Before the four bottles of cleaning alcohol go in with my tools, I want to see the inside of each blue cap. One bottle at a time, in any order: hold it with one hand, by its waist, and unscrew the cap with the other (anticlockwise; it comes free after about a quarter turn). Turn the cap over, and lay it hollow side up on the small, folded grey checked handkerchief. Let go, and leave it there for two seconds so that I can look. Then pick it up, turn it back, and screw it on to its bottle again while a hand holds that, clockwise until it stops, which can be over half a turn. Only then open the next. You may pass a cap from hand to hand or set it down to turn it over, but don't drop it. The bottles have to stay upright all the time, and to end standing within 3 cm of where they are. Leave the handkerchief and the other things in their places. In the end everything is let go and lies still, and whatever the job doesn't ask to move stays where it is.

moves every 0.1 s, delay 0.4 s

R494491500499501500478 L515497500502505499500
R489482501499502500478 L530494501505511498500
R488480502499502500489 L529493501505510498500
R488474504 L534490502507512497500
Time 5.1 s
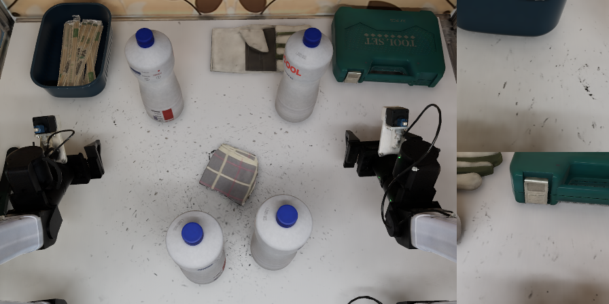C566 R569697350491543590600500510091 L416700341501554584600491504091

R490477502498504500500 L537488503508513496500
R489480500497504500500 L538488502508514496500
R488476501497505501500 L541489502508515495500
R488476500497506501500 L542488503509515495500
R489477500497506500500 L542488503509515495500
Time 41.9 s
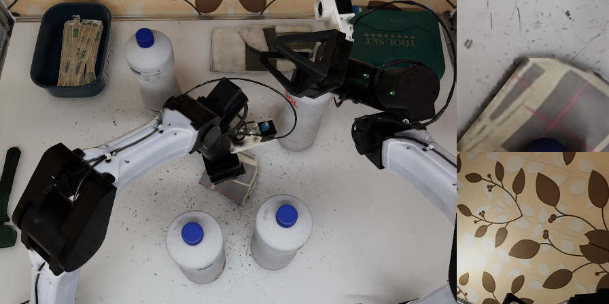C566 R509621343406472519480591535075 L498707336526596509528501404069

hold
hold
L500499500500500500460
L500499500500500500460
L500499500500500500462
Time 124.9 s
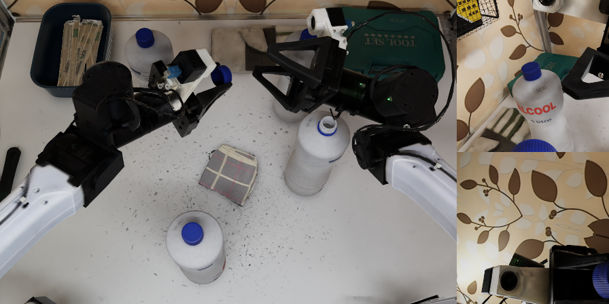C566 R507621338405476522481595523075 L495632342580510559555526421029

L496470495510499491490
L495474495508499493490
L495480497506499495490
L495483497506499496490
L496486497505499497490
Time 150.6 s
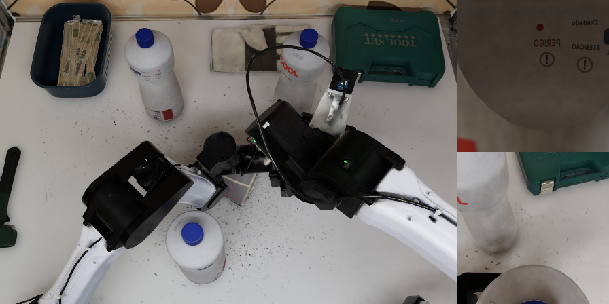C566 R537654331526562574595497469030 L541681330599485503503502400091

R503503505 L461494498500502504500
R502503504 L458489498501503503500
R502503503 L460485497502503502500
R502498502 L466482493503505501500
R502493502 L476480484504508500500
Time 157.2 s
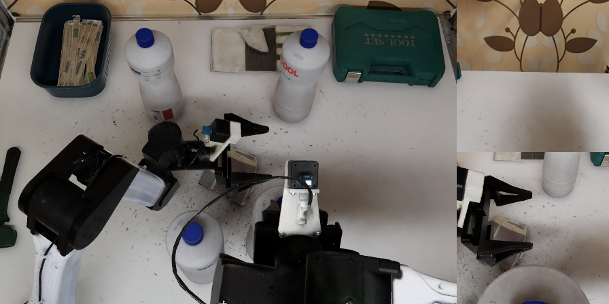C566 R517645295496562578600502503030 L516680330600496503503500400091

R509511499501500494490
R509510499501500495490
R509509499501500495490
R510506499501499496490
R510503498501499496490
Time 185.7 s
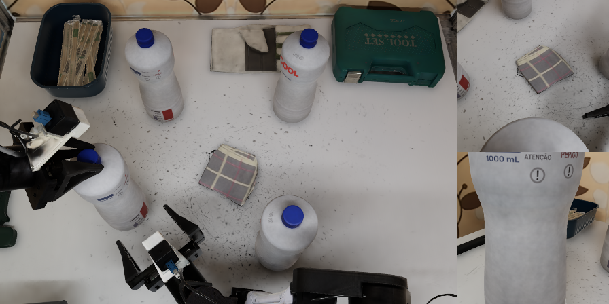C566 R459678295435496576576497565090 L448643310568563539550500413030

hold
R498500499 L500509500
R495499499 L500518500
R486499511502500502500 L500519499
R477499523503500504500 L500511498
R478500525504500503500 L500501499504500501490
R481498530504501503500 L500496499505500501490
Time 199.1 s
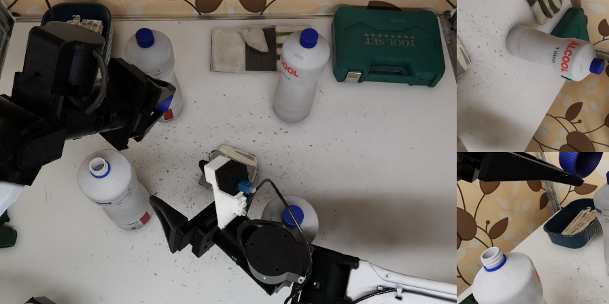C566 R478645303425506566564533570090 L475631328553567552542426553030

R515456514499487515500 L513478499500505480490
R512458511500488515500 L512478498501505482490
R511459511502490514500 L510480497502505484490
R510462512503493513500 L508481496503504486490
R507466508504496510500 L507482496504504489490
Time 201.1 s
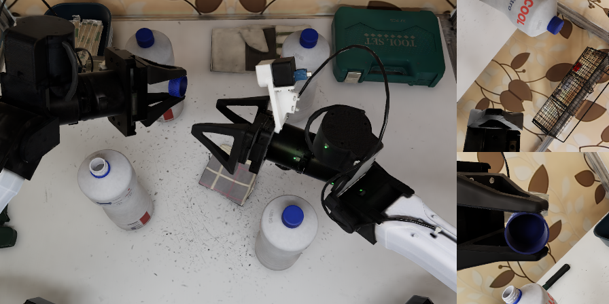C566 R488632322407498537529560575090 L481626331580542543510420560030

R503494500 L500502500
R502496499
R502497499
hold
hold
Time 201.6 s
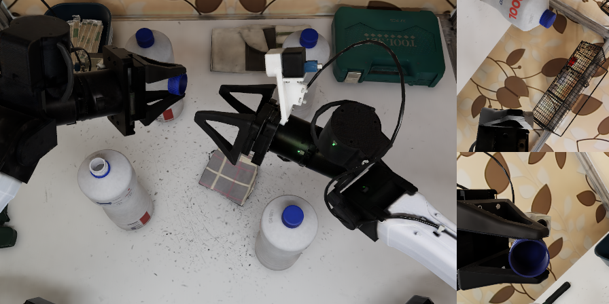C566 R489625324409491541528557577090 L481624331581540544509419558030

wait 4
R500502500
R499502500
R499502500
R500502500
R490500505500500500479
R482498509500500500479
R483499510499500500488
R480505510
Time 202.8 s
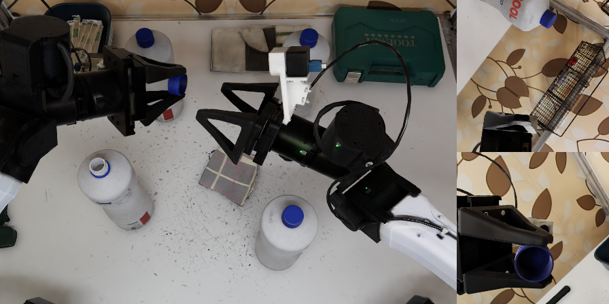C566 R490624324409490541529557577090 L481624331581540544509419558030

R482507509
R481506509
R485507507
R486507505
R487507505
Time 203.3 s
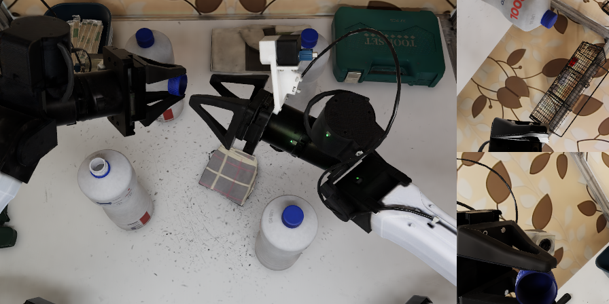C566 R486621327410488541529556578069 L481624331581540543509419558030

R486508505
R487509505
R487510505
R486509505
R488509504
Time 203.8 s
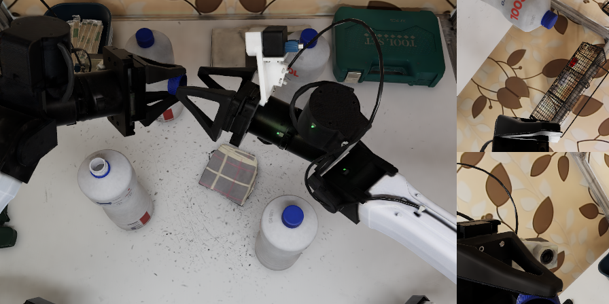C566 R482620329410488542528556578069 L481624331580540544509419558030

R491510503
R493511502
R493511501
R493511501
R493511501
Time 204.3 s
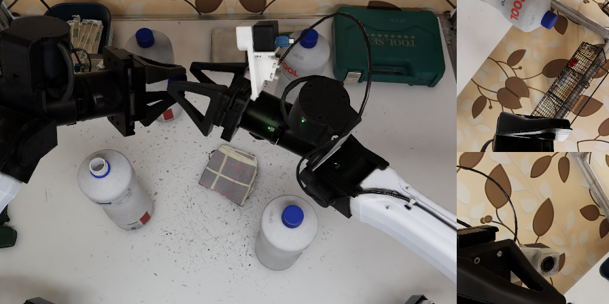C566 R480620331410488542528556578069 L481624331580540544509419558030

R494510501
R497506501
R499502500
hold
hold
R500501500500500500460
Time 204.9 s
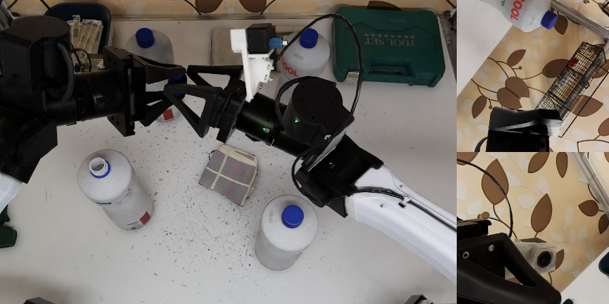C566 R478622331410490541529557577069 L481624331580540544509419558030

R500501500500500500460
R500501500500500500465
R501501501500500500483
R501501501500500500485
R500501501500500500485
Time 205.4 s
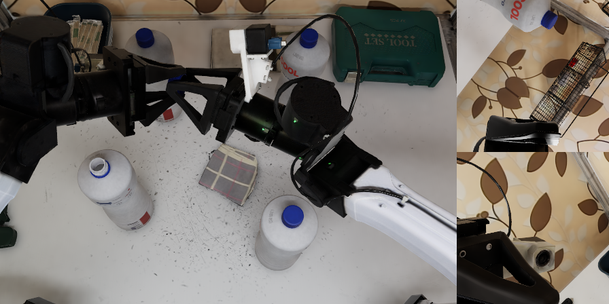C566 R478622331410490541529557577040 L481624331580541544509419558030

R500501501500500500485
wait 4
L500500500500501500540
L500500500500501500540
L501500500500501500535
R501498499 L501502500500501500509
R501497499 L501503500
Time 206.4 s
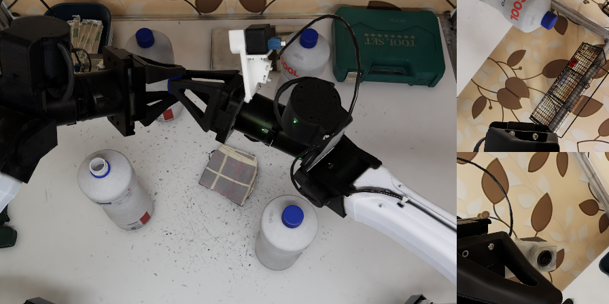C566 R478622331409490541529557577030 L481624331580541544509419558035

R501497498 L500503500
R501497498 L500503500
R501498498 L500503500
R514496495 L500503501
R526495491 L500503501
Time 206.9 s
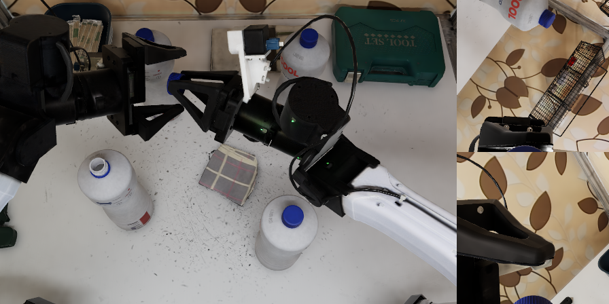C566 R478623331409491541529557577030 L481623331581540544509419558076

R532500488499500496490 L500503501
R532504488497500491490 L500503501
R524519490494500484490 L500503501
R519537492490500478490 L500502501
R514552496487500474490
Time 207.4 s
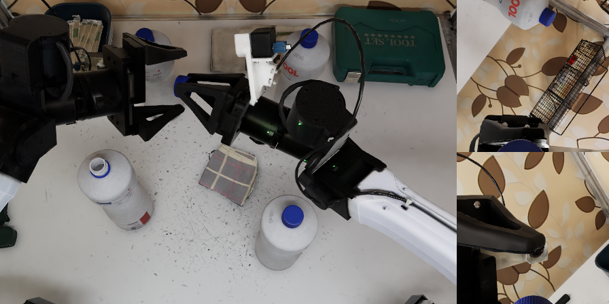C566 R483623330410491543530557576030 L481623330581540543509419558076

R513556497486500472490
R511553497487500472490
R510552498489501473490
R508544499491501479490
R507550501490502478490
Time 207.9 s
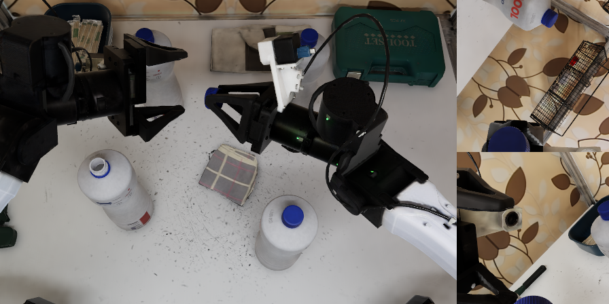C566 R491631329411511544542555572030 L481624331581540543509419558076

R506551502490502478490
R505542503492502481490
R504543501492501480490
R503545500492501479490
R502540499493500481490
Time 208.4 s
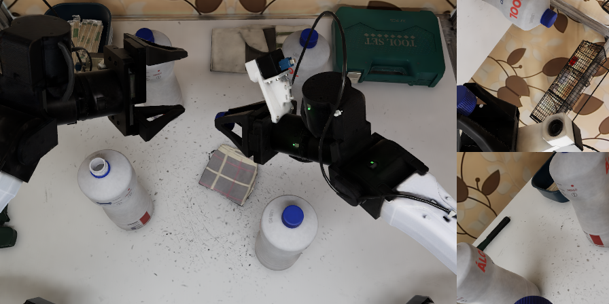C566 R494648329418539542557548566029 L481624331581540543509419558076

R503544499492501480490
R504545500492501479490
R502539500493501481490
R503542500492501480490
R504545499491502479490
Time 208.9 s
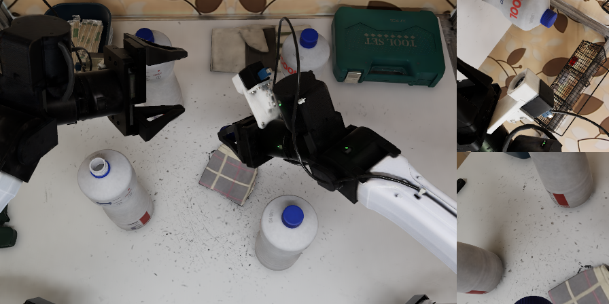C566 R496666331432563539570538561029 L481624331581540543509419558076

R503539499492501481490
R504542498492501479490
R505544497491501478490
R504535497493501481490
R506538496491502479490
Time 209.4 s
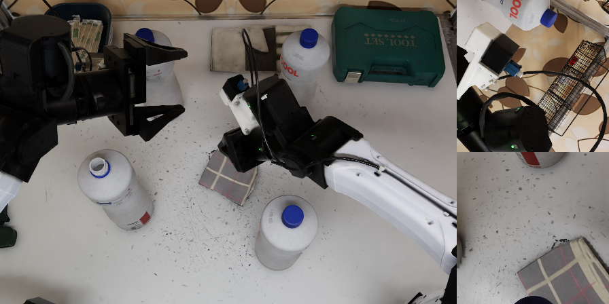C566 R495680332447578534577527557029 L481624331581540543509419558076

R508537495491502479490
R506531496492502482490
R509531493492502483490
R509527492493502485490
R507523493494501487490
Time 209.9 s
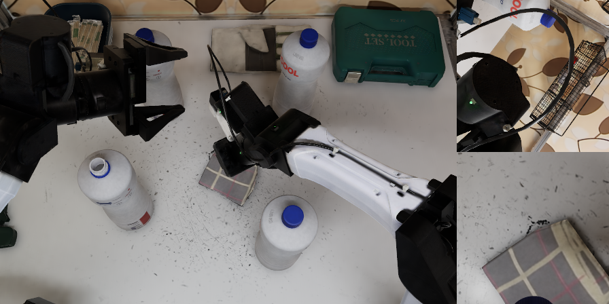C566 R495695334468590528583513555029 L481624331581540543509419558076

R506520493495501489490
R506517492495501491490
R506515492496501493490
R505514493497501495490
R504515493497501495490
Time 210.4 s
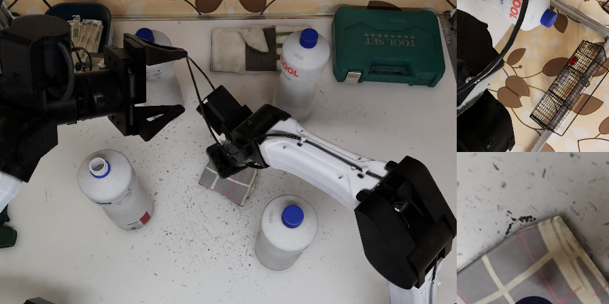C566 R496704334480595524584504554029 L481624331581540543509419558076

R504515492497501496490
R505517491496501495490
R505518491496501495490
R505516491496501495490
R505515491496501496490
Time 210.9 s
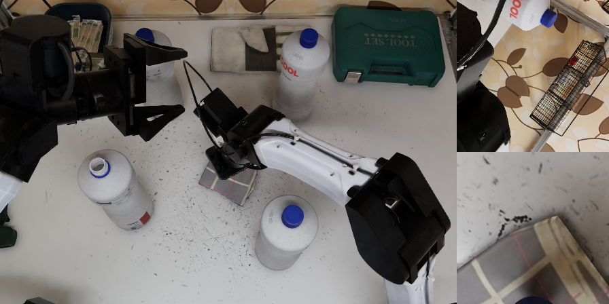C566 R496706334483596523584502554029 L481624331581540543509419558076

R506513490497501496490
R506512490497501496490
R506511490497501496490
R505508491497501496490
R504508492497501496490
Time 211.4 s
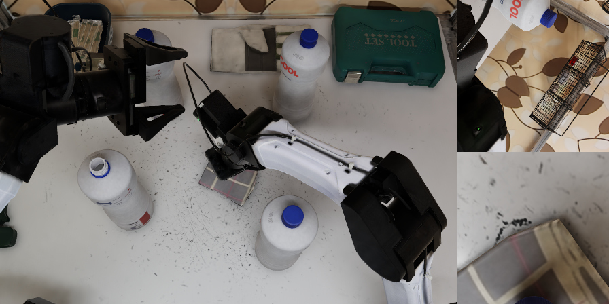C566 R496708335483596523584502554029 L481624331581540543509419558076

R504507493497501497490
R505506495497501497490
R504503497
R503501499
R501500500
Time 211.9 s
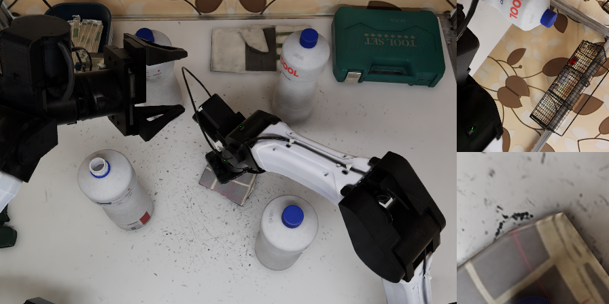C566 R497710333485596522584501554029 L481624331581540543509419558076

hold
hold
R499499501
R499499501
R499499502
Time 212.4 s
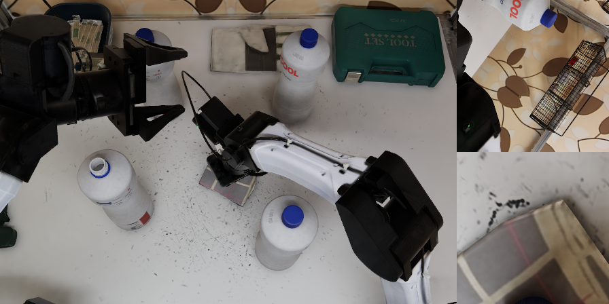C566 R498711332488597520585500553029 L481624331581540543509419558076

R499499502
R499499502
R499498501
R499498501501500501540
R499498501501500501540
R499499501501500501527
R499499501
R499498501
hold
R501489498
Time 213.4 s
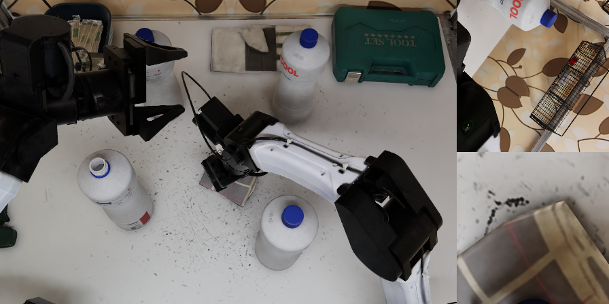C566 R498711332488597520585500553068 L481624331581540543509419558076

R502480496
R505463492
R506446489
R503449492
R501463494
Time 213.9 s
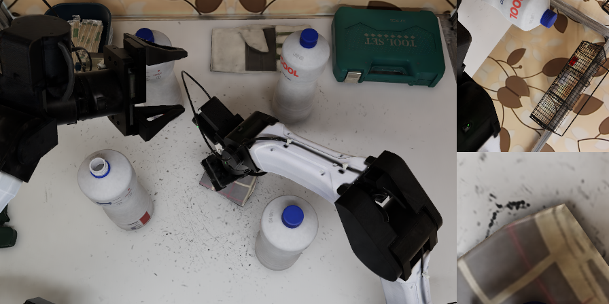C566 R498711332488597520585500553068 L481624331581540543509419558076

R502483494
R503494494
R501494495
R500494496
R499493497
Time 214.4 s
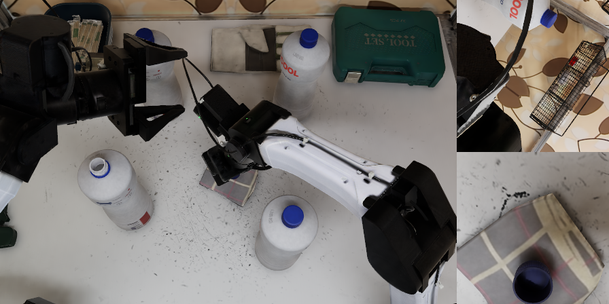C566 R499699331486597522585500553068 L481624331581540543509419558076

R499493499
R499493501
R499493502
R499495502
R500497501
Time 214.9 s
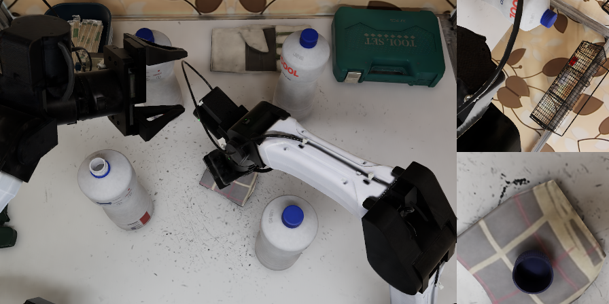C566 R500699329488597520585500553068 L481624331581540543509419558076

hold
hold
hold
hold
hold
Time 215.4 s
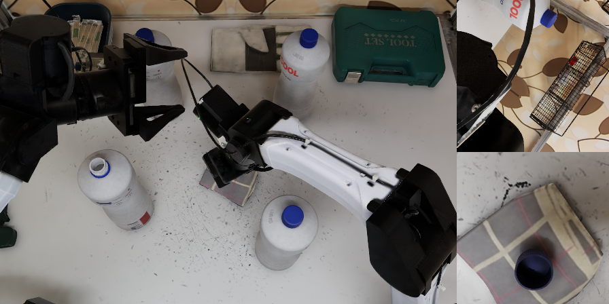C566 R499697329487597521585500553068 L481624331581540543509419558076

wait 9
R500512501
R500522501
R500527501
R499525503
R497523505
R497523505
R499525504
R500527503497500497500
